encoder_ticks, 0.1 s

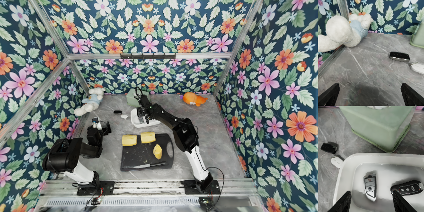R joints 40 128 109 -30 5 23, 467 59 115, 55 34 -76, 30 -93 -20, 63. L joints 3 94 17 62 -10 1, 379 353 87, 94 22 -27, 21 -98 -7, 93. Camera -112 -63 889, 63 0 -78, -1 -100 -1
2500,3503,3287,1706,2108,2315,63,2077,3115,2236,2749,1938,2058,93

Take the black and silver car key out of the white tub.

2509,3552,3363,1640,2090,2319,62,2077,3115,2236,2749,1938,2058,93
